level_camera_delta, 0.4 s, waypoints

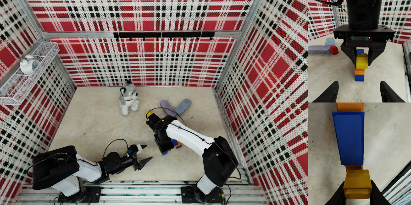R 44 790 327, -1 100 0, 41 0 -91, 31. L -40 767 292, 88 13 45, 45 0 -89, 66. Camera 887, 0 78 63, 100 1 0

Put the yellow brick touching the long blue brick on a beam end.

R501503500500499500469 L501501501499500501499
